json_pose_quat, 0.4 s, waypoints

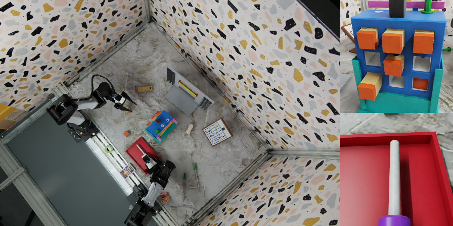R 160 -113 35, 0 84 -54, 100 0 0, 22. L 288 152 173, 35 -94 -4, -94 -35 0, 43. Camera 289 -169 1508, 10 12 -99, 76 -65 0
{"right": {"position": [0.160, -0.113, 0.035], "rotation": [0.342, -0.620, -0.620, -0.339], "gripper": 0.022}, "left": {"position": [0.288, 0.152, 0.173], "rotation": [0.397, 0.592, -0.410, 0.569], "gripper": 0.043}}

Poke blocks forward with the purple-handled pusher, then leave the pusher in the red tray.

{"right": {"position": [0.163, -0.115, 0.023], "rotation": [0.334, -0.626, -0.620, -0.335], "gripper": 0.000}, "left": {"position": [0.287, 0.152, 0.173], "rotation": [0.395, 0.590, -0.411, 0.572], "gripper": 0.044}}
